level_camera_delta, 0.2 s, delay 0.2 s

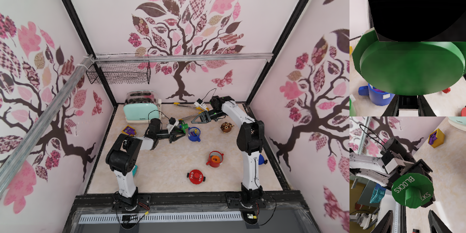R 107 654 512, -93 25 -25, 6 81 59, 49. L 40 729 482, 98 15 15, 18 -21 -96, 22. Camera 879, -1 76 65, 100 1 0

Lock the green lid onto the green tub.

R478517490496499501499 L500500500500500500478
